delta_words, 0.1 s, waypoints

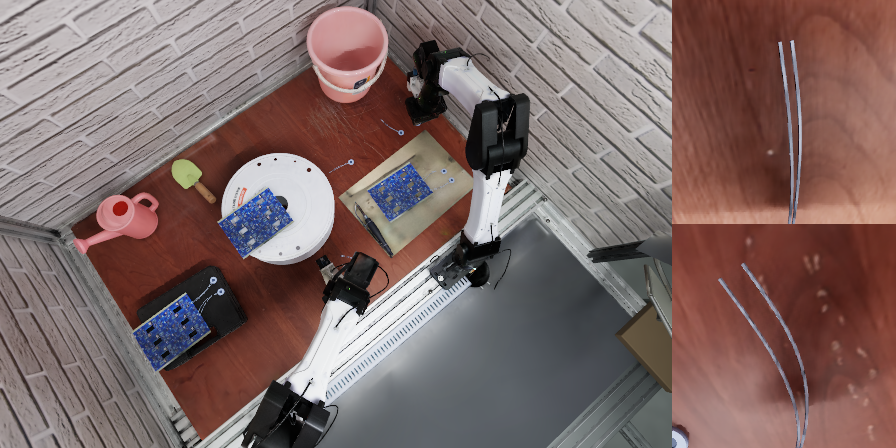R 253 879 519, 0 100 0, 96 0 28, 16. L 27 882 -2, 1 100 1, 84 -1 55, 16. Camera 918, 0 98 22, 100 0 0

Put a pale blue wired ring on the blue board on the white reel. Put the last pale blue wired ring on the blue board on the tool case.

R left 30 up 17 near 25 ccw 9 tipleft 1 close 5 L left 22 up 13 near 1 ccw 7 tipleft 1 close 5
